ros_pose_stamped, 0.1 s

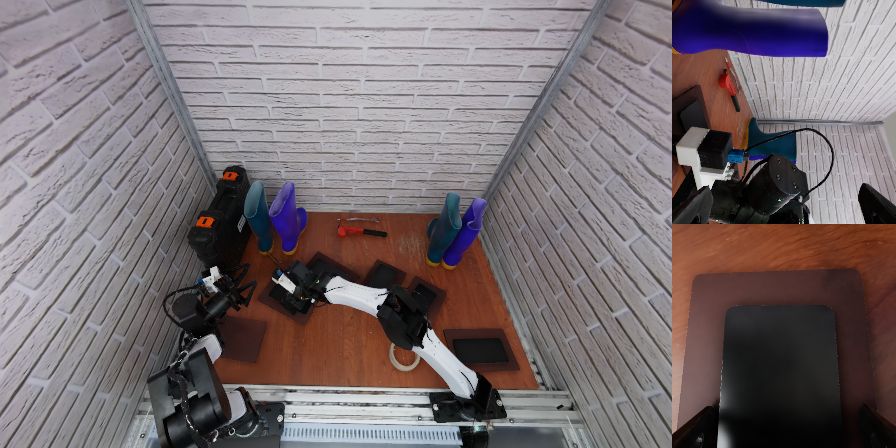R 365 202 21, 30 49 -82, 86 -51 1, 92. L 337 305 213, 77 -64 -1, 3 1 100, 93. Camera -78 74 936, 64 -4 -77, -6 -100 1
right_pose: {position: {x: 0.3645, y: 0.2024, z: 0.0213}, orientation: {x: -0.829, y: -0.471, z: -0.266, w: 0.145}}
right_gripper: {position: 0.0922}
left_pose: {position: {x: 0.3371, y: 0.3046, z: 0.2132}, orientation: {x: 0.641, y: 0.309, z: 0.288, w: 0.641}}
left_gripper: {position: 0.0930}

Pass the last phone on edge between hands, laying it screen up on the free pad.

right_pose: {position: {x: 0.3462, y: 0.1799, z: 0.0557}, orientation: {x: -0.829, y: -0.471, z: -0.261, w: 0.148}}
right_gripper: {position: 0.0938}
left_pose: {position: {x: 0.3371, y: 0.3045, z: 0.2132}, orientation: {x: 0.641, y: 0.310, z: 0.287, w: 0.641}}
left_gripper: {position: 0.0938}
